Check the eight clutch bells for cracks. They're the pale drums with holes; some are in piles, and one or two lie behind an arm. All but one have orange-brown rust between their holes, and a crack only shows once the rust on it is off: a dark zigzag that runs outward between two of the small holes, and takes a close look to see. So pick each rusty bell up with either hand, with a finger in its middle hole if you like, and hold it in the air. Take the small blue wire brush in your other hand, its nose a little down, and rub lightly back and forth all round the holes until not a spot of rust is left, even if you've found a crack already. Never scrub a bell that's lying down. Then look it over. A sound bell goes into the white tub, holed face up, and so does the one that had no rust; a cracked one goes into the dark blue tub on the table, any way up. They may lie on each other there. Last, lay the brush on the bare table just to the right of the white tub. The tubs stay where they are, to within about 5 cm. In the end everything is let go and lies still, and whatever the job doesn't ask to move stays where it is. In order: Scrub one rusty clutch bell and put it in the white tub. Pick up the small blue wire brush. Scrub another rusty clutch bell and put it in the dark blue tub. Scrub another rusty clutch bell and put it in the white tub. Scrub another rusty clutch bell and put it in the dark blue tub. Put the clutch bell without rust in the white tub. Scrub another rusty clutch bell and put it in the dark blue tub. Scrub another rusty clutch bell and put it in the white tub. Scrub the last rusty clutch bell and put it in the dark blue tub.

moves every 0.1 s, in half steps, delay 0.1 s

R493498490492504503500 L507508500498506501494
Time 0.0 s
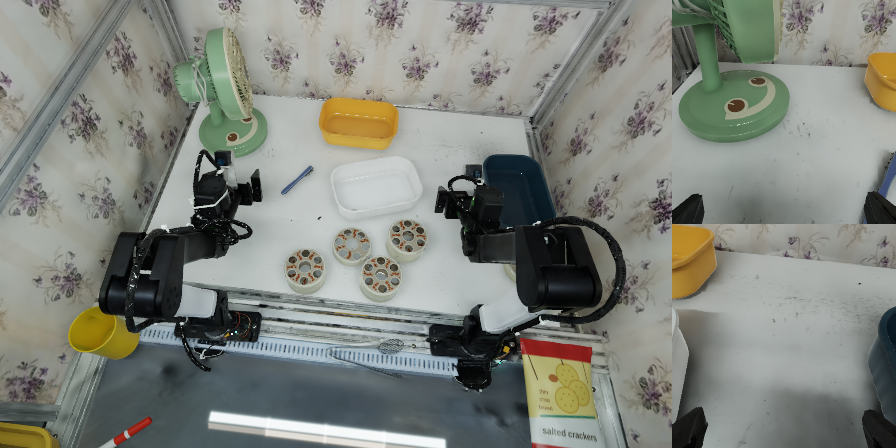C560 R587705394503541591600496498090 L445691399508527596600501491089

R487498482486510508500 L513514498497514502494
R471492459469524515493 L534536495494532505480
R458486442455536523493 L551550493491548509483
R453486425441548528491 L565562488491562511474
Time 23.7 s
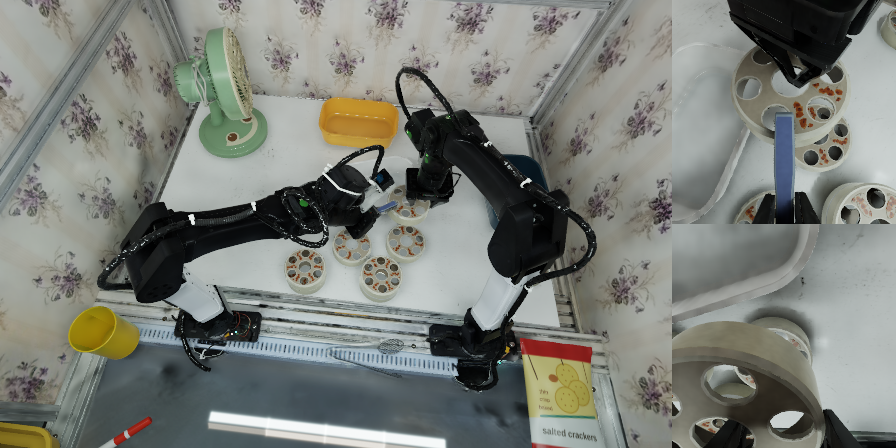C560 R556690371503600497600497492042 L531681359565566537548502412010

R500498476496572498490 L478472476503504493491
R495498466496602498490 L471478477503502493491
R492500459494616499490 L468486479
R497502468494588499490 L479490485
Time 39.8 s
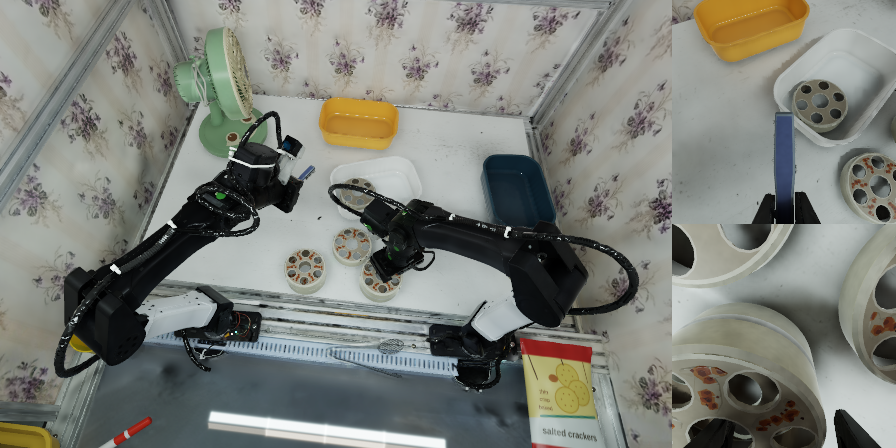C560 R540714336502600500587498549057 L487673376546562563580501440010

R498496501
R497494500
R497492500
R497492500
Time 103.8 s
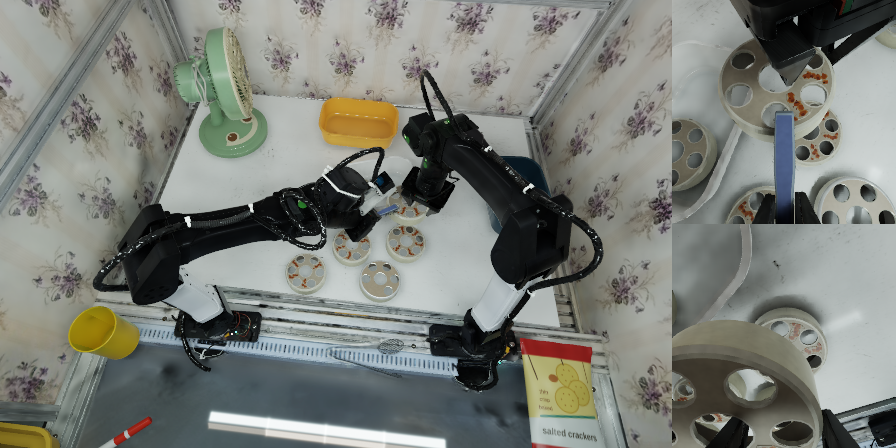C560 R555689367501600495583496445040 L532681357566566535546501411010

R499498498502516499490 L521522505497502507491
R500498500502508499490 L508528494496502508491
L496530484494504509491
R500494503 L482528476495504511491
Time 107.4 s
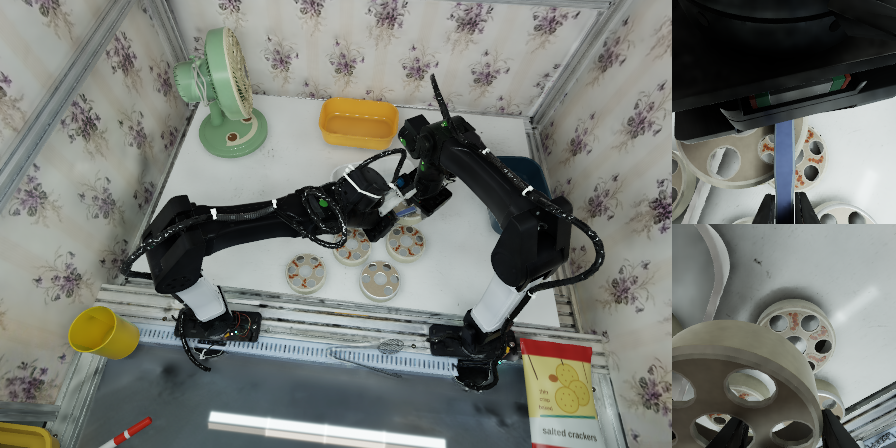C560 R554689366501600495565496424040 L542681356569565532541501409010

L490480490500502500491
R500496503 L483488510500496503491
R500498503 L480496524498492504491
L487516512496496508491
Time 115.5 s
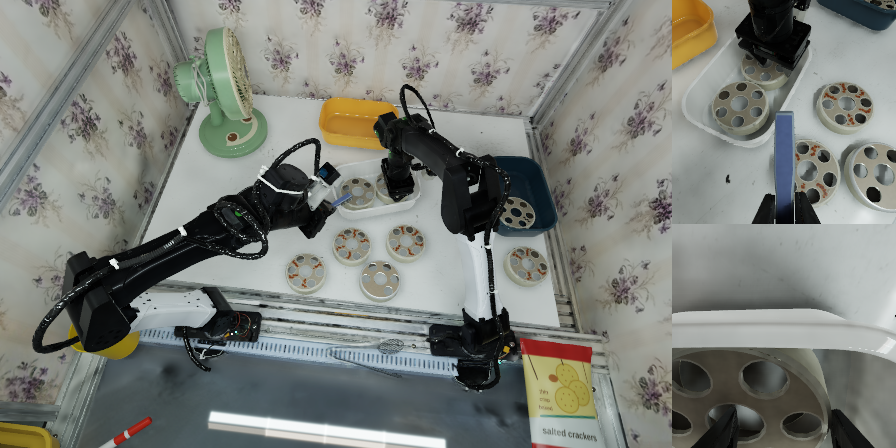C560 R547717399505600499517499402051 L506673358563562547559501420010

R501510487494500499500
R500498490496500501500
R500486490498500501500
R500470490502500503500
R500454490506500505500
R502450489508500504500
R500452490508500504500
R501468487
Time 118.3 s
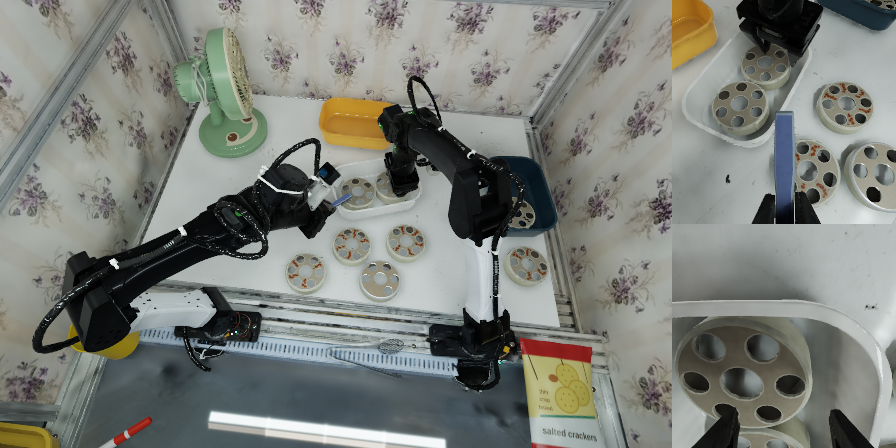C560 R548708397503600503517503402051 L506673358563562547559501420010

R519448410501468504500
R525466374501452504500
R524490359502442506504
R514500369506436508500
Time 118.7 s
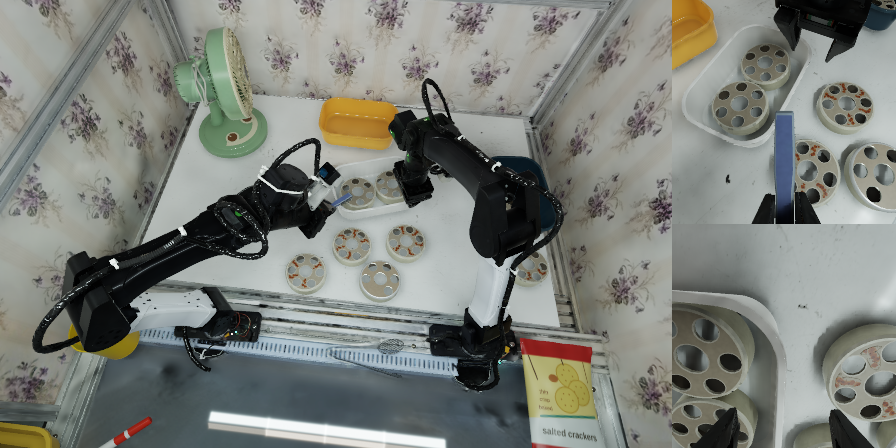C560 R553701380502600502530501405052 L506673358563562547559501420010

R512508383510436510505
R509512390511436512500
R502538427510450510500
R493558466507466507500
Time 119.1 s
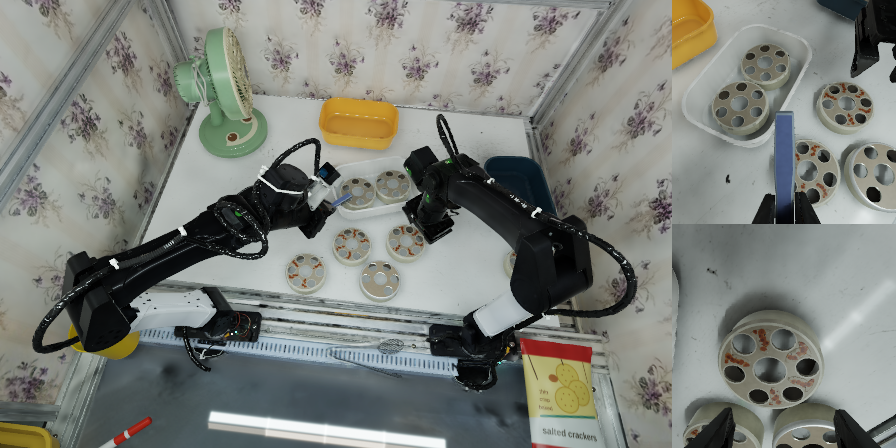C560 R558702356499600502555503417057 L506673358563562547559501420010

R486568498506478505500
R483564514506486505500
R482546520506490505500
R482534520506494505500
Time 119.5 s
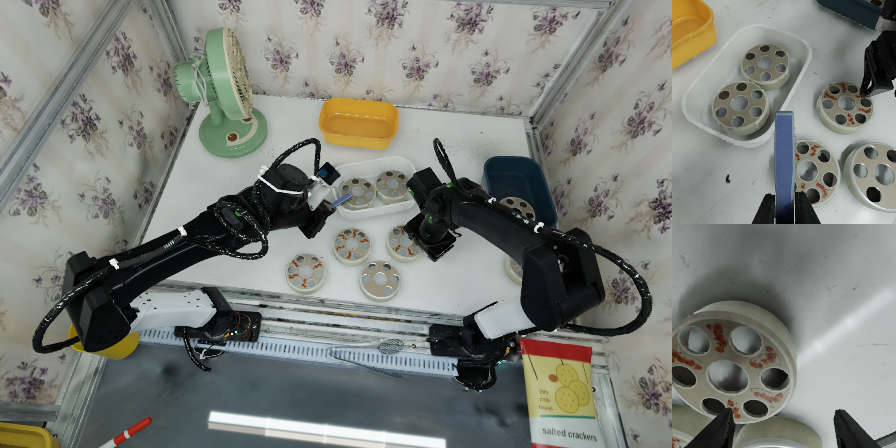C560 R558711352497600503563504422057 L506673358563562547559501420010

R484522516505494504500
R488516511504494502500
R490512510
R492512506
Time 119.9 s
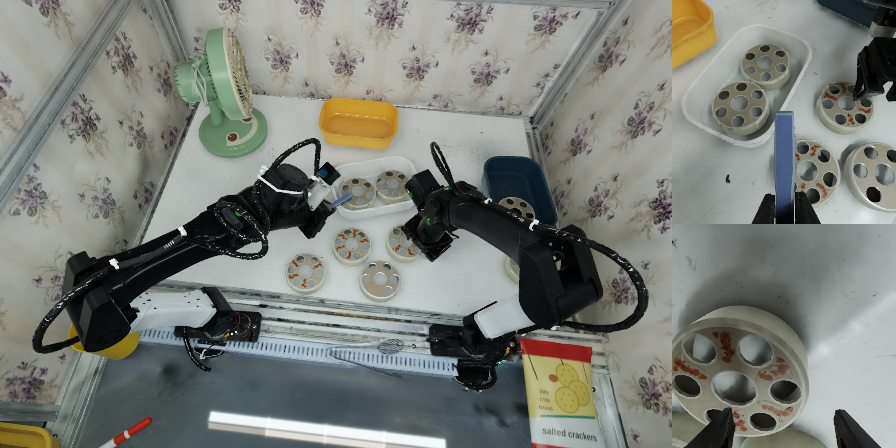C560 R558713353496600505563507423057 L506673358563562547559501420010

R492512506
R492514503
R494512502
R497506502
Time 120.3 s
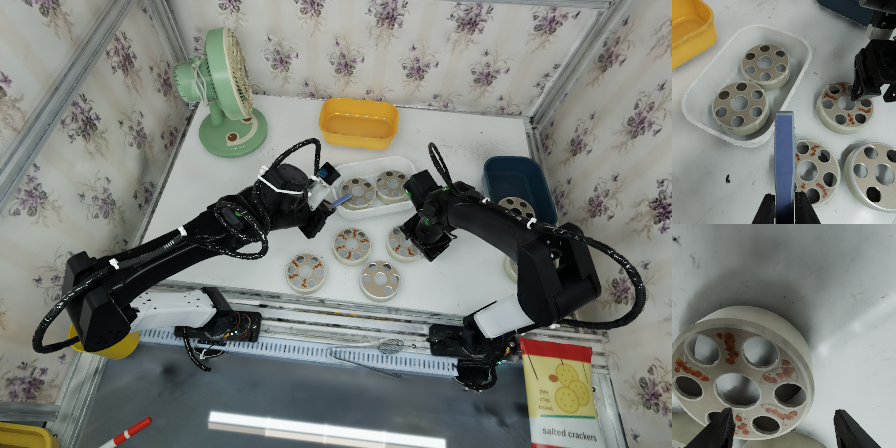C560 R557714354496600505565507424057 L506673358563562547559501420010

R497502502
hold
hold
hold
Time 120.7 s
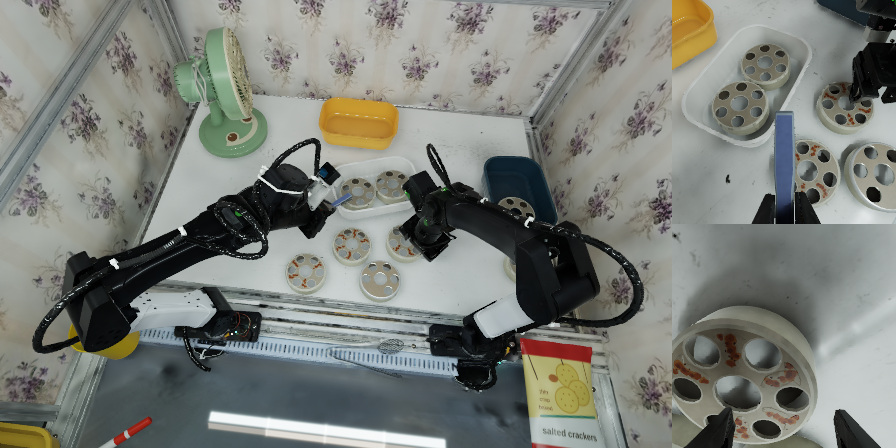C560 R557714354496600506565507425057 L506673358563562547559501420010

hold
R497508500494502499500
R497518500490502497500
R496522501489502495500
R496516505493502497500
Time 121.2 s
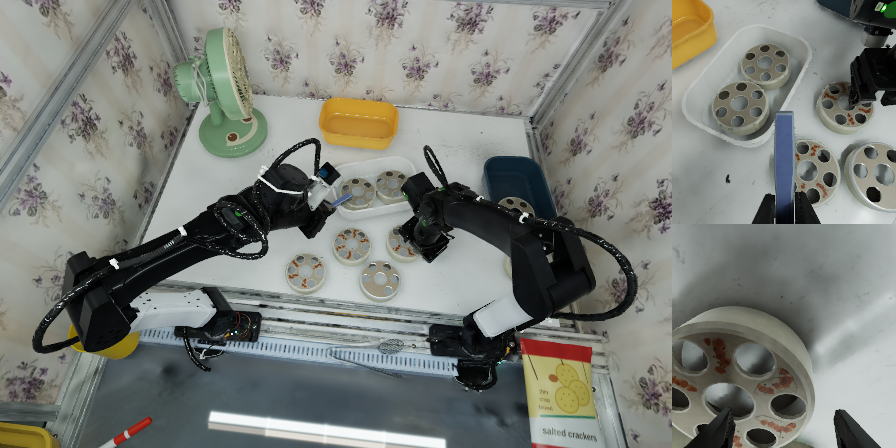C560 R557717353498600501566503425057 L506673358563562547559501420010

R494508509497502500500
R495504511497502500500
R496502508
R497502507497502500500
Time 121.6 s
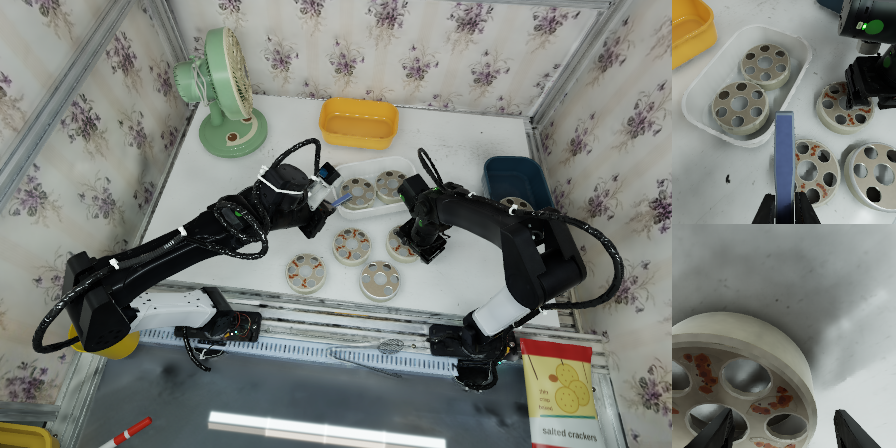C560 R556720353499600498566499425057 L506673358563562547559501420010

R499498506
R499496506
R498496504
R498494504
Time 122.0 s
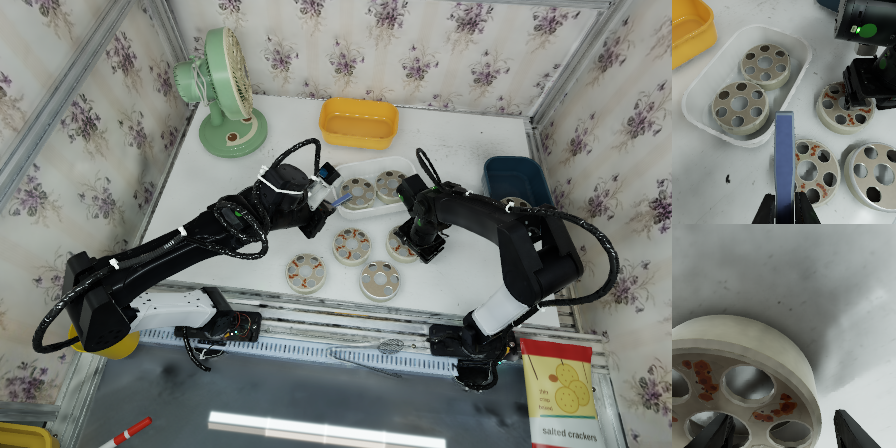C560 R556721353499600497566498425057 L506673358563562547559501420010

R500494503
R501496502
hold
hold
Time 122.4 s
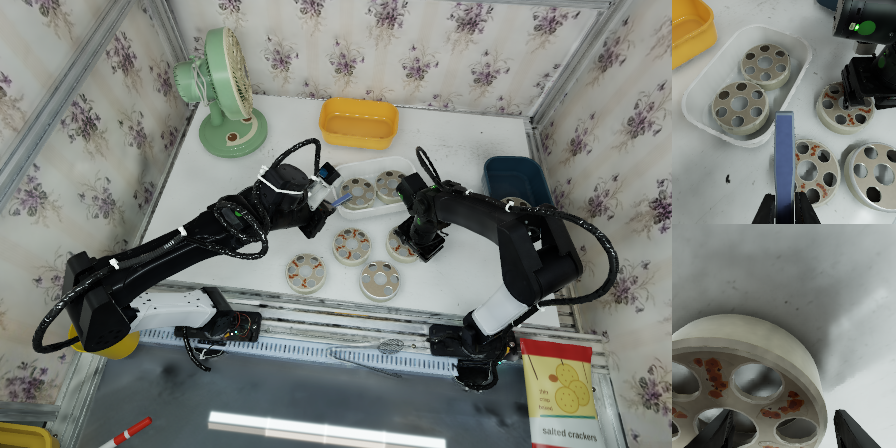C560 R556720354499600497566499425057 L506673358563562547559501420010

hold
hold
hold
hold
R498498501500500500460
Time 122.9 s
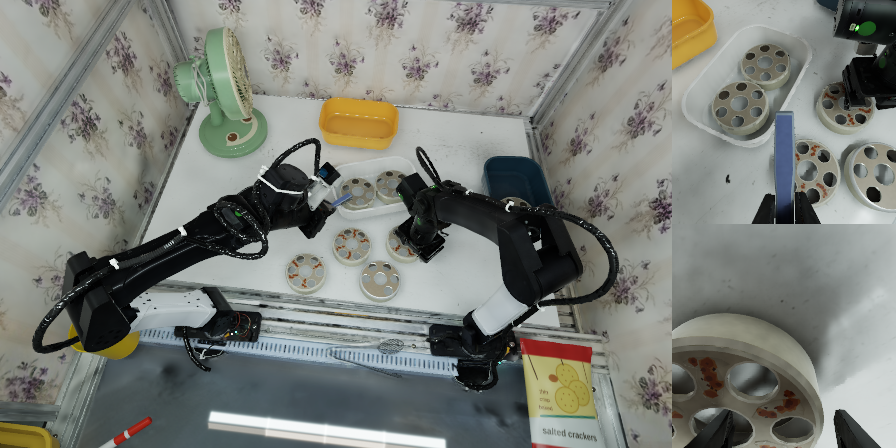C560 R556720354499600497566498425057 L506673358563562547559501420010

R498498501500500500460
R500500500500498500460
R500500500500500500461
R500500500500500500461
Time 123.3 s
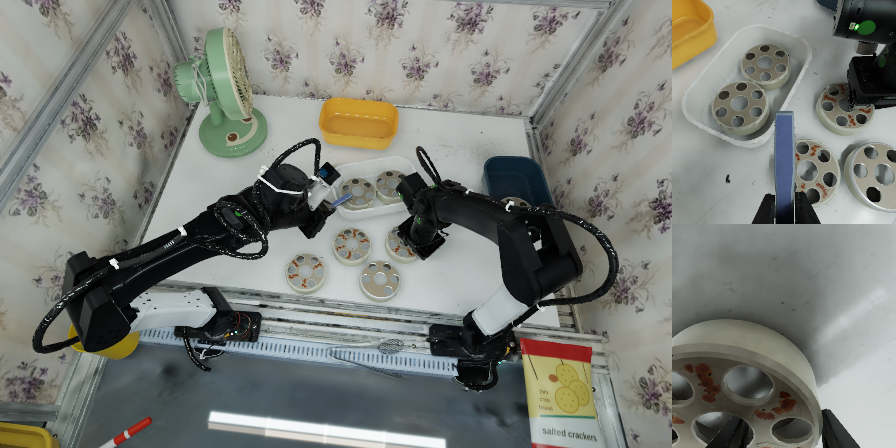C560 R556720354499600497565498424040 L506674358563562547559501420010

R500484500
R500470500
R500428500
R496390505
R492368523508480504490
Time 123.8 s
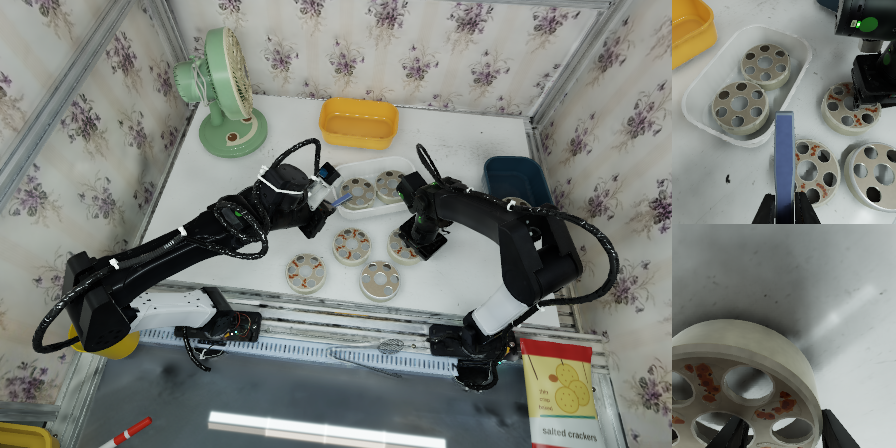C560 R557717352502600492565493424040 L506674358563562547559501420010

R491360531510460507490
R495394531508434504490
R498430528504416502490
R503460528500404500490
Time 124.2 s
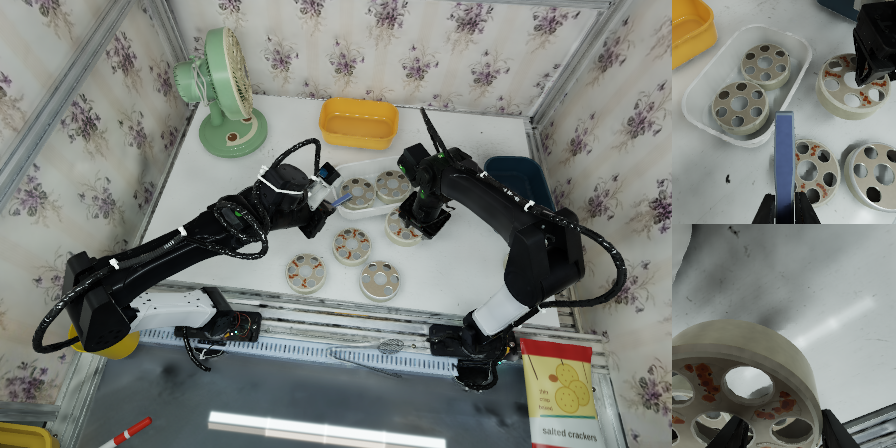C560 R554699358500600496578498438040 L506674358563562547559501420010

R502474533500398500490
R496472542504396502490
R493466549508394504490
R490462551509394506490
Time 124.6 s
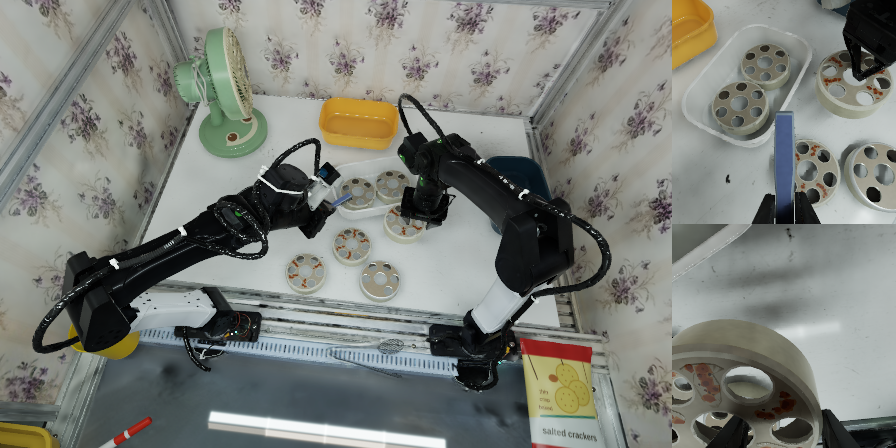C560 R555697361503600493598495479040 L506674358563562547559501420010

R495464551508394504490
R495466548505394504490 L512502503
R496468545505392504490 L524502505500502500491
R496468542505394504490 L554504513500506500491
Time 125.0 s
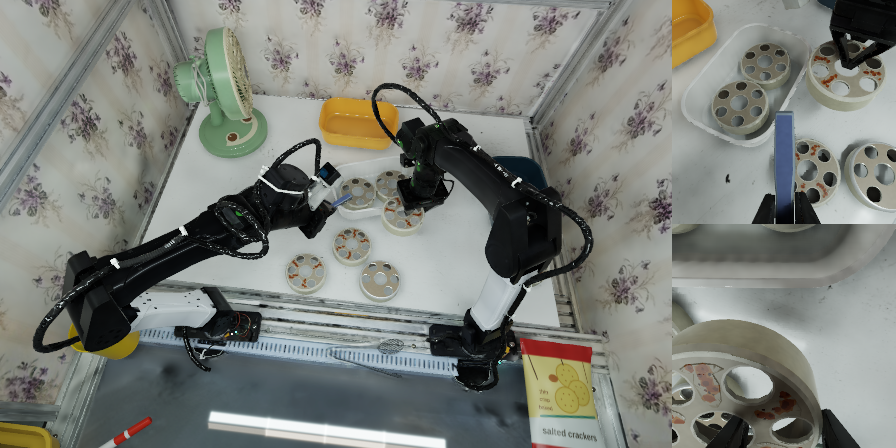C560 R554694369505600496596497528040 L506675358562563546559501419010

R496466540505396504490 L580496519502510496491
R497468534504406502490 L591482523507510493491
R499470530504416502490 L588472526509508489491
R501474519504436502490 L565466522511506487491
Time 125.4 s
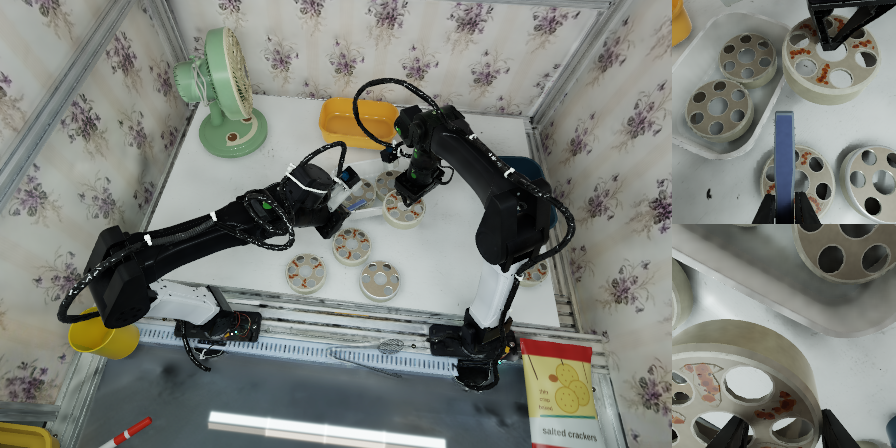C560 R553692375505600498573498569040 L516680360562567541555501416010

R503476510502454503490 L548466519509504489491
R504478505501472502490 L531468515507502490491
R501480502502482503490 L523468511507500490491
R501482502502490503490 L517470507506500491491
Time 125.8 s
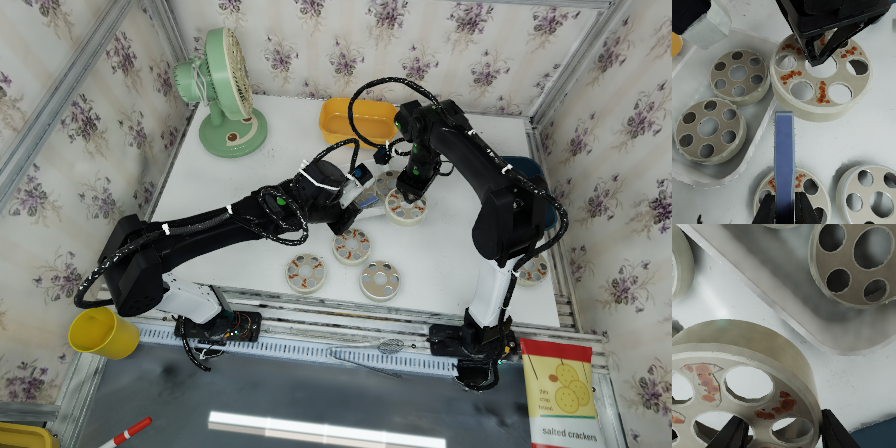C560 R553691377505600499556498583040 L521680362564566541553501415010

R502482499502494503490 L516472506506500491491
R502482499 L515474507507500493491
R502482499 L515474507505500494491
R500482500 L512478506505500494491
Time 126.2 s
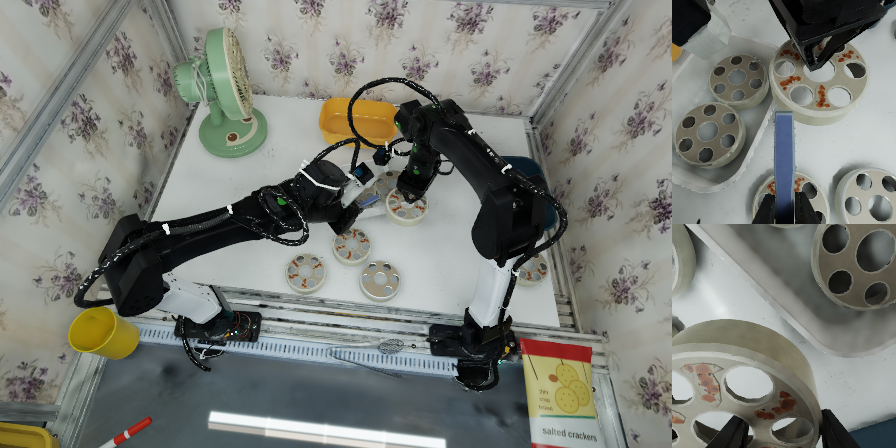C560 R554691377505600499554499584040 L522679362565564541553501415010

R498484501 L506484505
R497488500 L502496503
R499490498
R498492497
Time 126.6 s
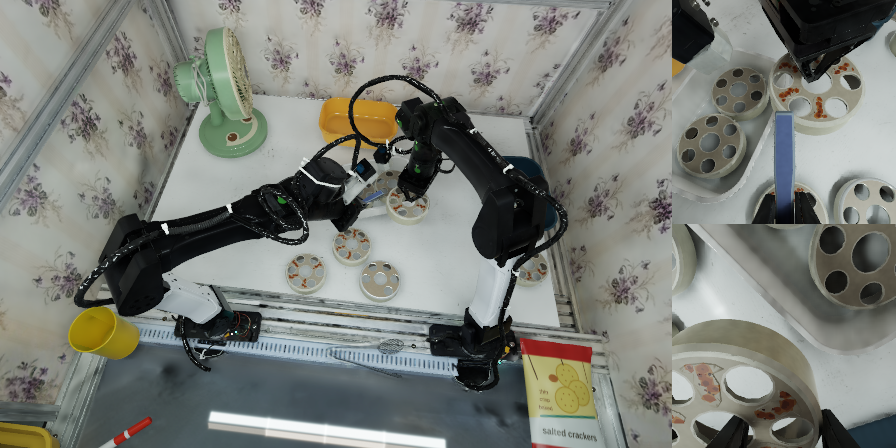C560 R554690378505600499553498585040 L523676362566562542553501415010

R499492498
R499494498
R497494500
R497494500
R497494500
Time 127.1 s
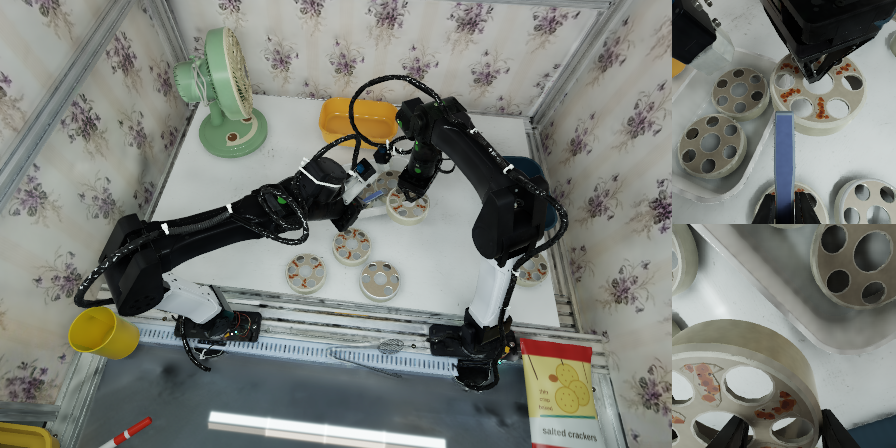C560 R554690377504600499553499585040 L523676363566562542553501415010

R500496500
hold
hold
R498500501502498499490 L525506529497498502491
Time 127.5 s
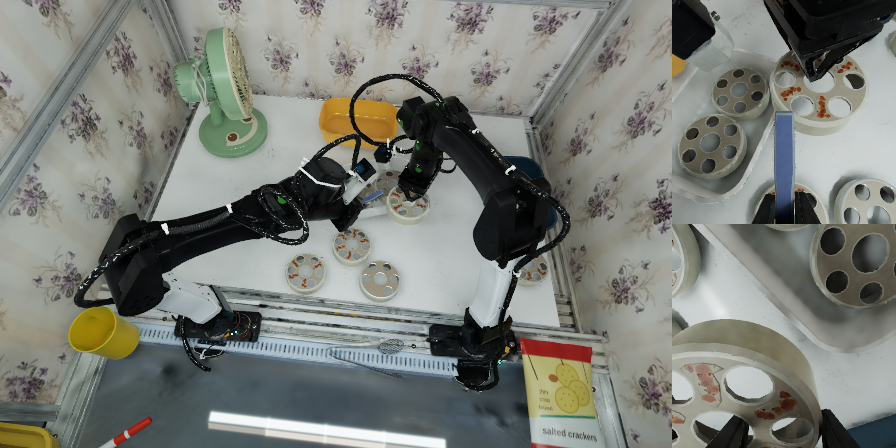C560 R554689377504600500553498585040 L523676363566562542553501415010

R498500501502496499490 L550512560496494505491
R498500501500492500490 L576510561496498505491
R497500502500490500490 L582504545498502501491
R497500502500492500490 L556500519500504500491
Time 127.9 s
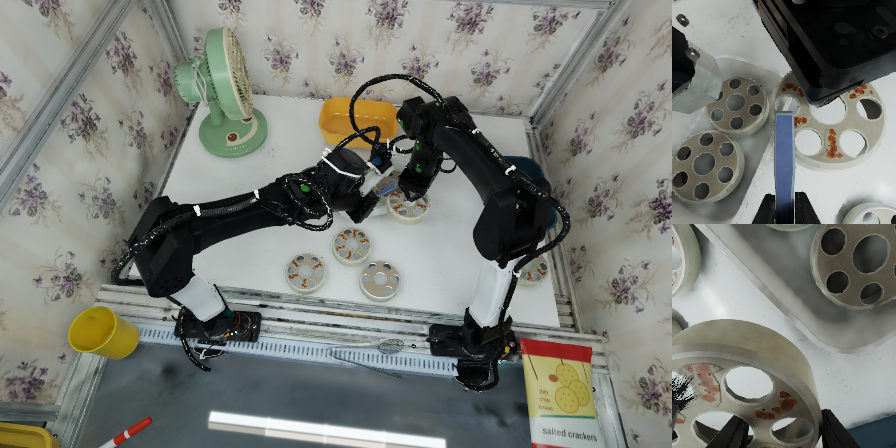C560 R554689377504600500552498585040 L533679369564565541553501415010

R497500502502494499490 L538502505500504500491
L519520496496504505491
L512536499493502507491
L505536506493500507491
